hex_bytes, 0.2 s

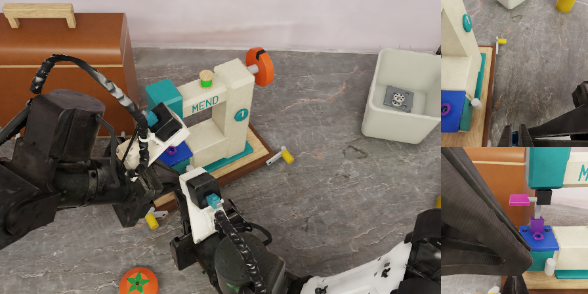R -37 542 307, -52 11 85, 85 2 52, 2. L -45 506 312, 72 57 39, 50 -5 -86, 5. Camera 681, 3 81 59, 100 -4 0

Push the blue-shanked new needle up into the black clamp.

80F80A7FD800800800FFF800800800800800800CD1
